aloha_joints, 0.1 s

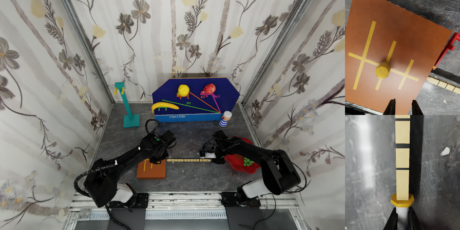R joints 20 87 44 -43 -12 -69, 217 -185 31, -1 23 -97, 100 -1 -1, 13. L joints -42 81 61 -65 -7 -65, 201 153 117, 15 5 -99, 37 -93 1, 22. Camera -119 86 912, 63 -2 -78, -1 -100 1
[-0.734, 1.422, 1.058, -1.127, -0.119, -1.137, 0.23, 0.352, 1.512, 0.771, -0.743, -0.216, -1.204, 0.14]

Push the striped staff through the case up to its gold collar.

[-0.549, 1.400, 1.060, -1.214, -0.021, -1.172, 0.08, 0.352, 1.512, 0.771, -0.744, -0.216, -1.204, 0.00]
